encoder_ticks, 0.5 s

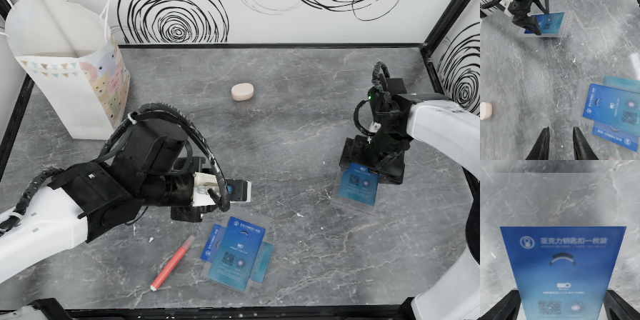R joints 3 106 69 -51 -1 22, 332 -286 44, 3 1 -100, -33 -94 -2, 79. L joints -42 76 51 -22 20 51, 233 23 167, 25 -68 -69, -93 4 -37, 24. Camera 3 1 721, 47 -1 -88, 0 -100 1
2079,3254,2830,1467,2039,2294,79,1567,2915,2623,1802,2278,2631,24

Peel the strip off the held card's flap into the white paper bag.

2276,3157,2853,1543,1978,2361,65,1567,2915,2623,1802,2278,2631,24
